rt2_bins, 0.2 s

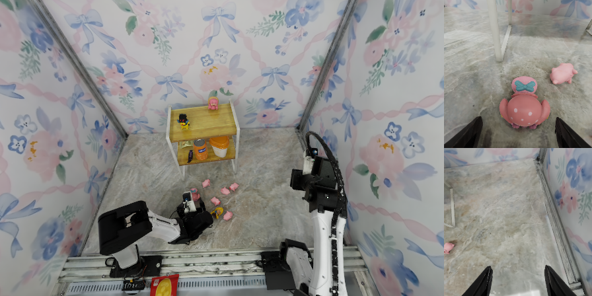R 249 -365 260, 69 -13 -71, -18 -98 0, 55. L 257 94 34, 91 11 -40, 14 -99 4, 81. Camera -100 -71 892, 62 1 -78, -3 -100 -3

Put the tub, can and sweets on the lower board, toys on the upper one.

0 128 128 128 128 128 128 103 132 128 127 127 127 128 27
